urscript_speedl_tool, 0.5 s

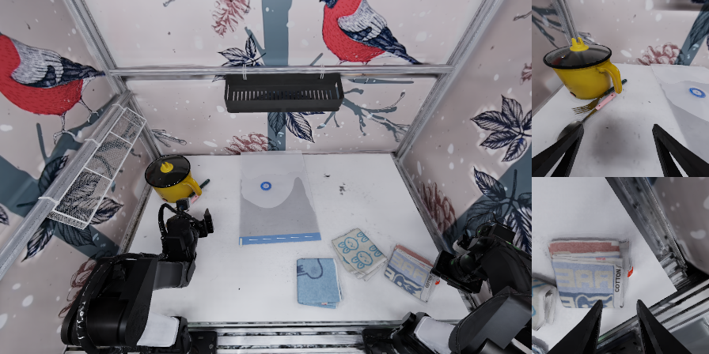R 517 719 214, 10 99 13, 79 0 -61, 41. L -256 696 417, -12 33 94, 99 -1 13, 91. Camera 796, -1 77 64, 100 1 0

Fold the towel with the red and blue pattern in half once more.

speedl(in_tool([-0.011, 0.015, 0.050, 0.00, -0.01, 0.00]), a=5) # right
rq_move(142) # right
speedl(in_tool([0.000, 0.000, 0.000, 0.00, 0.00, 0.00]), a=5) # left
rq_move(0) # left
